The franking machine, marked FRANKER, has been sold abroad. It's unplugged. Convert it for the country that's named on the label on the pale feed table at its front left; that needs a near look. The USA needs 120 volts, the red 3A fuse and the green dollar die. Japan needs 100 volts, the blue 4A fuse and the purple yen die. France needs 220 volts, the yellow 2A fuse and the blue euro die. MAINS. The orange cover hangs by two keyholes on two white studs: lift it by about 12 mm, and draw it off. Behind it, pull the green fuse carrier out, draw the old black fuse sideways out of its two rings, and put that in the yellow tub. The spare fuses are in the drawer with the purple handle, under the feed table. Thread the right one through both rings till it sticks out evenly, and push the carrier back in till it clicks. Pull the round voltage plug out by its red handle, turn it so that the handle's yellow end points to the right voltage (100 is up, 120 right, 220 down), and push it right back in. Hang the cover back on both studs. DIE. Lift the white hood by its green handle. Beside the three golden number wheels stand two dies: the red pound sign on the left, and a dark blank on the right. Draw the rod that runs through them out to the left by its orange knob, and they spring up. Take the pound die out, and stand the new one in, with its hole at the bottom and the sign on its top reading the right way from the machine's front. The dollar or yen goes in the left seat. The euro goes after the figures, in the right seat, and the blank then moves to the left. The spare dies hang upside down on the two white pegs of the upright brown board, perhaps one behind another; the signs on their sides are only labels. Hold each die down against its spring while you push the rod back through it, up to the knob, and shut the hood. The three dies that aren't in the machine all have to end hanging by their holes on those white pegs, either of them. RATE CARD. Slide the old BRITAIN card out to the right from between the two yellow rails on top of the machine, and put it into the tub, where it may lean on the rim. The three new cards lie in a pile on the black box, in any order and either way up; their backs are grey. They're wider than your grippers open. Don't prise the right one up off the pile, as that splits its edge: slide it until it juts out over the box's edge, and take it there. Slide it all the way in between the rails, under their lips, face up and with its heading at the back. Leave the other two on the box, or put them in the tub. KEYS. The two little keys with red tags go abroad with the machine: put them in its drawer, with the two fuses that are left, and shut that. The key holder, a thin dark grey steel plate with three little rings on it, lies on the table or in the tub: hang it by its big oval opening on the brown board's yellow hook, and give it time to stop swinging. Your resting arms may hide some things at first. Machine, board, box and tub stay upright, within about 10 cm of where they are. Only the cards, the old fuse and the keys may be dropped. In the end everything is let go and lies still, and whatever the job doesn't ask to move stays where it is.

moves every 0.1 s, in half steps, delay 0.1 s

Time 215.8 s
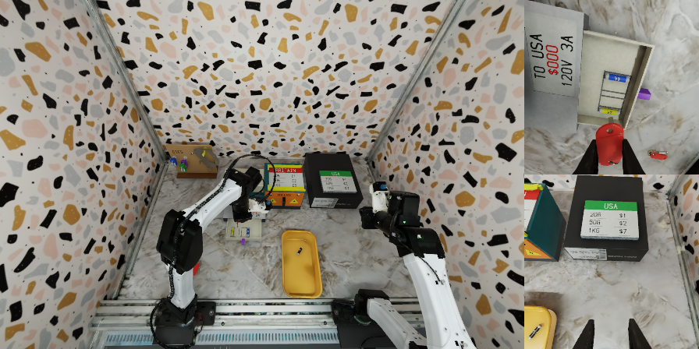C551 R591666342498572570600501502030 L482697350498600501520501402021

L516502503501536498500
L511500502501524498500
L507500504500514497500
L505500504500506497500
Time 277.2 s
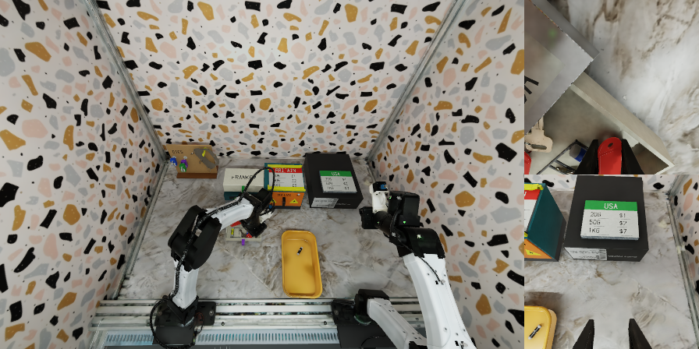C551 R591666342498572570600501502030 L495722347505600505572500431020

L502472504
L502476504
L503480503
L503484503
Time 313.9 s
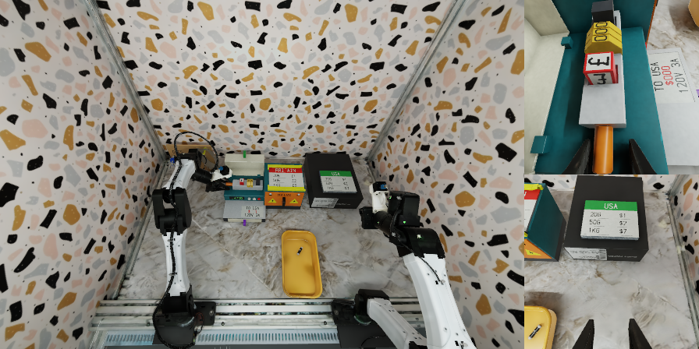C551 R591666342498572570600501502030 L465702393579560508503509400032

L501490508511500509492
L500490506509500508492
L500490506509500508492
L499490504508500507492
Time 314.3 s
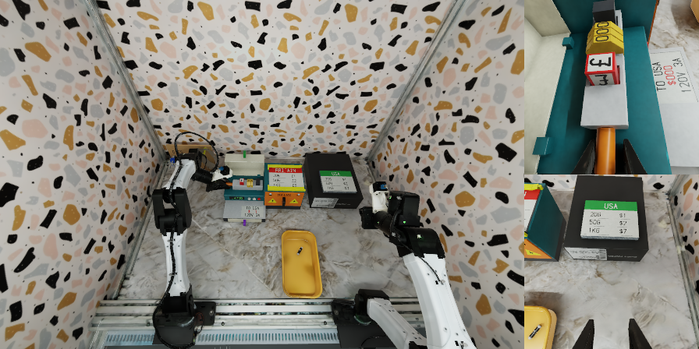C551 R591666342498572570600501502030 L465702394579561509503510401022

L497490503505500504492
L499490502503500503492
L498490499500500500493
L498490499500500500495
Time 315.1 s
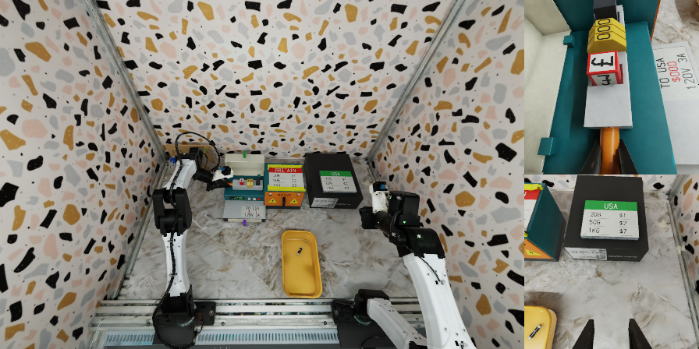C551 R591666342498572570600501502030 L465702395577563510502513401014

L448492499509498508500
L432492499511498512500
L416494499512496513500
L408494499511496515500
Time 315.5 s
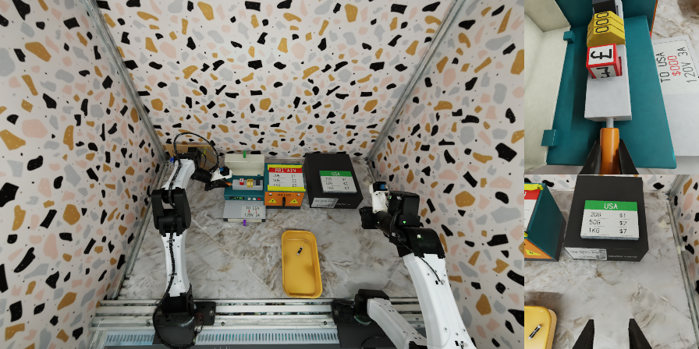C551 R591666342498572570600501502030 L462702395575565511501516401014

L408494499511496515500
L416494499512496513500
L431494500511498512500
L445496499509498511500
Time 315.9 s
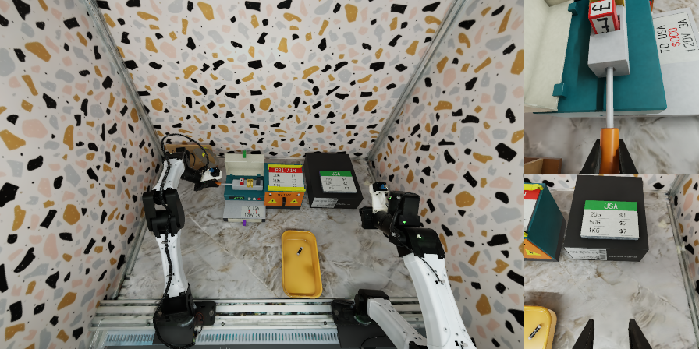C551 R591666342498572570600501502030 L451701395572568516502520402014

L450496499506498508500
L450496499505498510500
L446496498505496510500
L445498499505496510500
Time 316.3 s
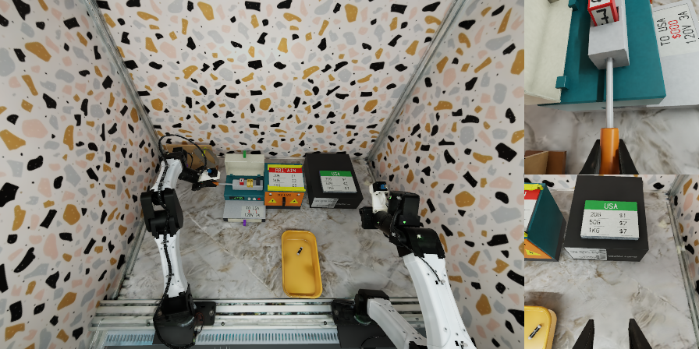C551 R591666342498572570600501502030 L449701395571568517502523403014

L440498498505496510500
L435498499505496510500
L435498499505496510500
L456498499503498508500
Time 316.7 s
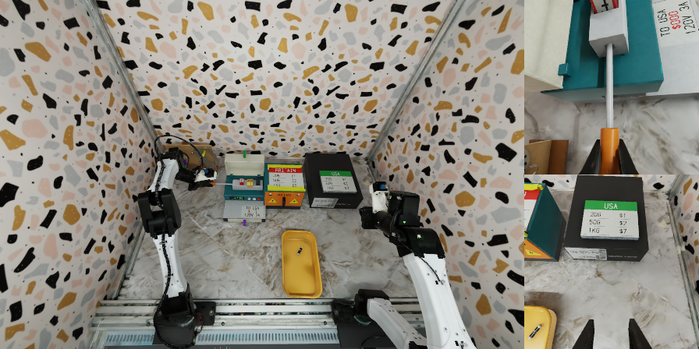C551 R591666342498572570600501502030 L443701395569570519503524403014

L477500502503500505500
L486500501
L489502501
L490502502
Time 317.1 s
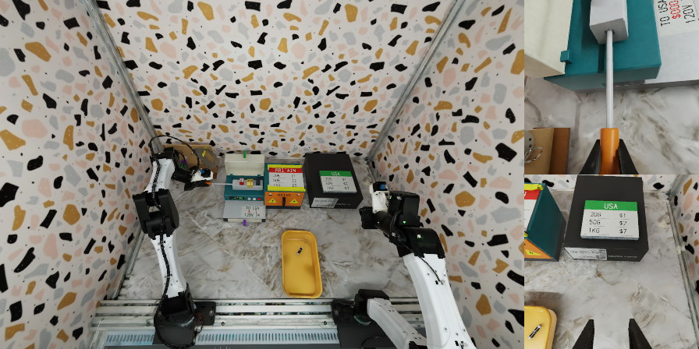C551 R591666342498572570600501502030 L440701395567571520503525403014

L489502501
L490502502
L492502501
L492502501
L492502501
L492502501
L493502499
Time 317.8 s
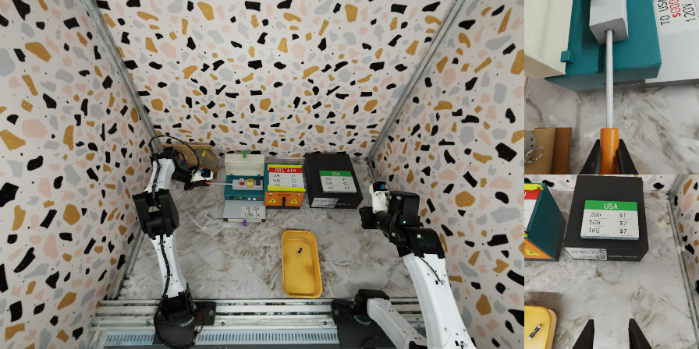C551 R591666342498572570600501502030 L440700395567571520502526403014

L493502499
L493502499
L493502499
L493502499
L493502499
L490502499
L487502499
L482502500
L477502499
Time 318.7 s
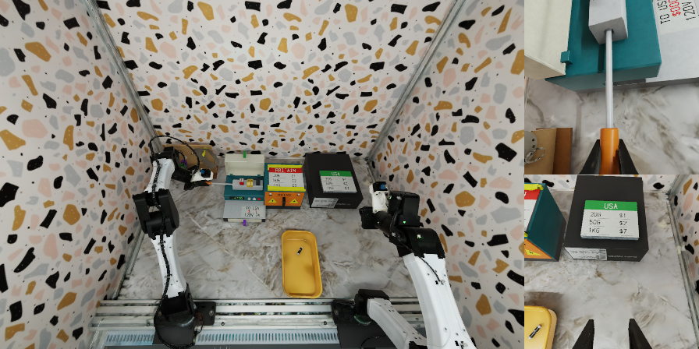C551 R591666342498572570600501502030 L440700395567571520501527404014

L477504499
L477504499
L479504497
L477504499
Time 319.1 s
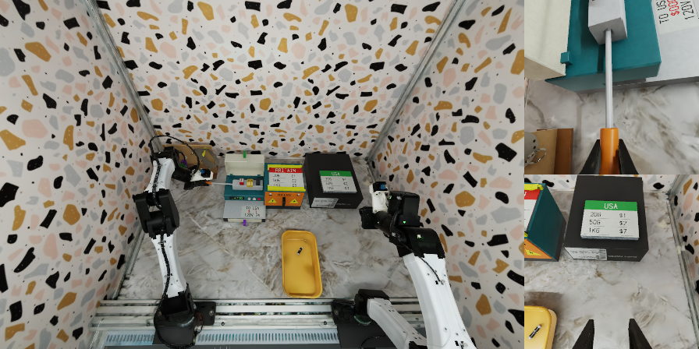C551 R591666342498572570600501502030 L440700395567571520500527404014

L477504499
L477504499497494500500
L479504497497494500500
L477504499497494500500
L477504499497494500500
L477504499497494500500
L477504499497494500500
L477504499497494500500
L479504497497494500500
L477504499497494500500
L476504497497494500500
L473504498497494500500
L467504498497494500500
L462504498497494500500
L460504497497494500500
L462504498497494500500
L462504498498494499500
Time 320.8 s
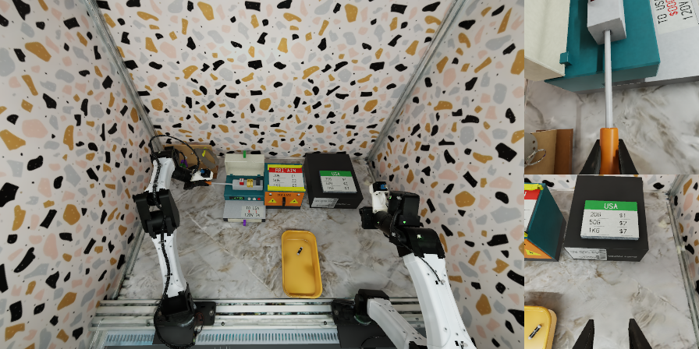C551 R591666342498572570600501502030 L440700395567571519499526404014

L462504498498492499500
L462504498498492499500
L462504498498492499500
L462504498498492499500
L462504498498492499500
L462504498498492499500
L462504498498492499500
L462504498498492499500
L462504498498492499500
L462504498497492500500
L462504498497492500500
L459504499498492499500
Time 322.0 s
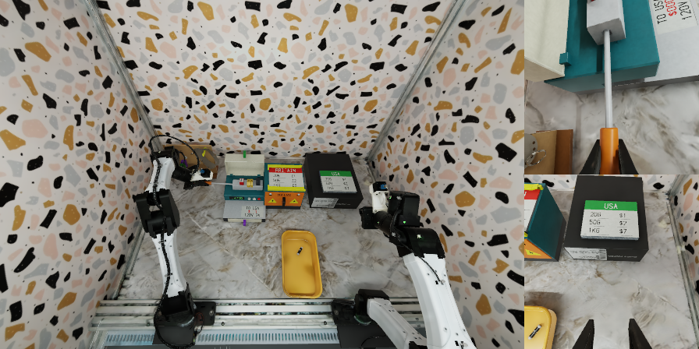C551 R591666342498572570600501502030 L440700395568571518498526404014

L456504499498492499500
L450504499500492500500
L446504498497492500500
L446504498499490502500
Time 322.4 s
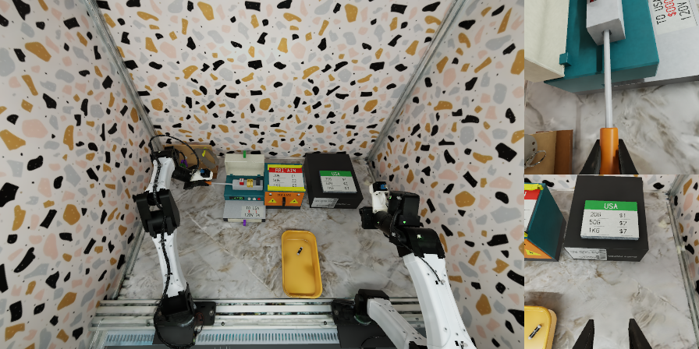C551 R591666342498572570600501502030 L440700395568571518498526404014

L446504498499490502500
L446504498499490502500
L446504498499490502500
L446504498500490503500
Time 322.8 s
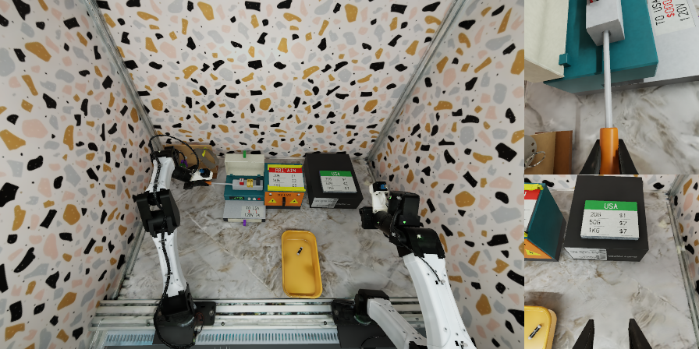C551 R591666342498572570600501502030 L440700395568571517497526403014

L446504498500490503500
L446504498500490503500
L446504498500490503500
L446504498500488503500
L446506498500490503500
L446506498500490503500
L446504498500490503500
L446504498500488503500
L500500500500500500500
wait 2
L494500500
L494500500500498500514
L496500499500500500507
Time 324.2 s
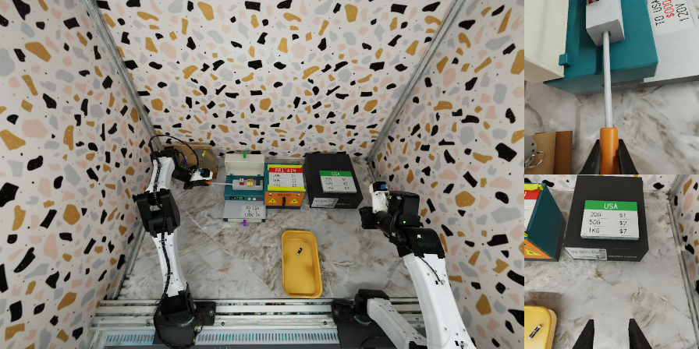C551 R591666342498572570600501502030 L440700395568571517497526403016

hold
L515500498
L523502498
L525502498
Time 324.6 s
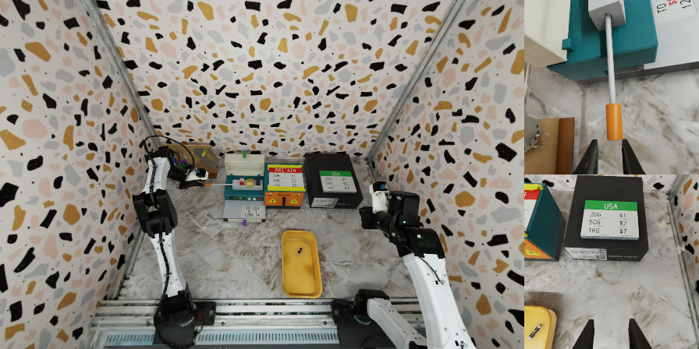C551 R591666342498572570600501502030 L436700395567572519499527404021

L521502500
L516504500
L508504499
L503508500
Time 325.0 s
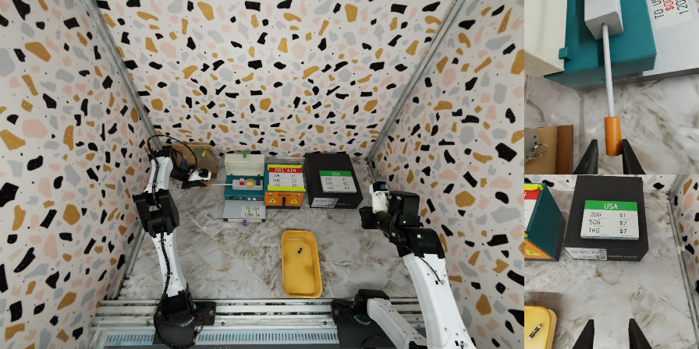C551 R591666342498572570600501502030 L438700395567572518497527404021

L498512499
L498512499
L500510500
L499504502
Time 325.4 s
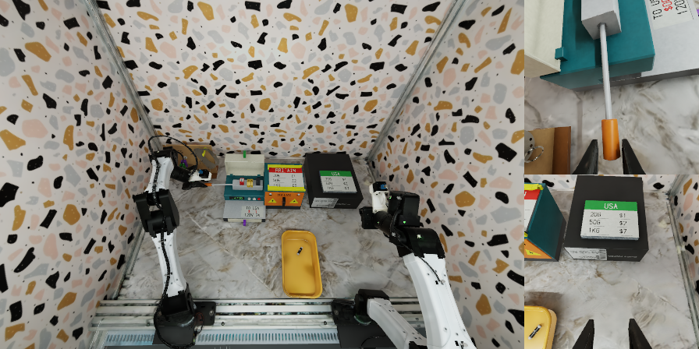C551 R591666342498572570600501502030 L439701395567572517496526403021

L499504502
L499504502
L499504502
hold
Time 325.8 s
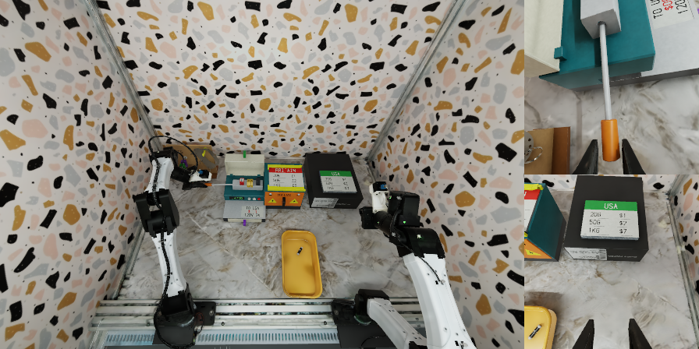C551 R591666342498572570600501502030 L439701395567572517497526403021

hold
hold
hold
hold
